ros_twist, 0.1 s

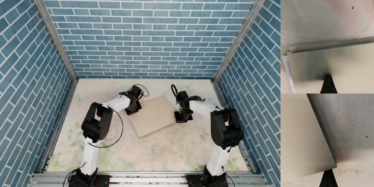R 346 -217 24, 7 1 -100, 8 -100 0, 0. L 424 78 29, 30 -15 -94, 35 -90 26, 0. Camera -130 55 896, 63 -1 -78, 0 -100 1

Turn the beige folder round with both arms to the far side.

right_twist: {linear: {x: 0.000, y: 0.000, z: 0.000}, angular: {x: 0.00, y: 0.00, z: 0.00}}
right_gripper: {position: 0.000}
left_twist: {linear: {x: -0.005, y: -0.004, z: 0.004}, angular: {x: -0.03, y: 0.00, z: 0.01}}
left_gripper: {position: 0.000}
